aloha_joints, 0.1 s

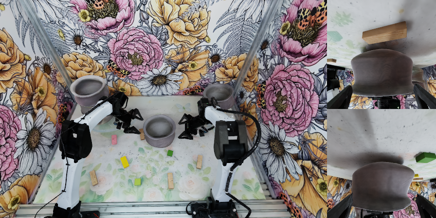R joints -1 113 82 -53 -43 100, 388 -197 99, 10 69 -72, -99 14 0, 93. L joints -19 134 117 -62 43 -105, 426 32 104, -10 -69 -72, 99 -15 0, 93. Camera -121 -67 862, 66 -4 -75, -6 -100 0
[-0.334, 2.346, 2.036, -1.080, 0.757, -1.828, 0.99, -0.022, 1.977, 1.435, -0.918, -0.758, 1.739, 1.00]

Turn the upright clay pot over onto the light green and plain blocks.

[-0.334, 2.347, 2.029, -1.094, 0.756, -1.827, 1.00, -0.022, 1.977, 1.435, -0.918, -0.758, 1.739, 1.00]
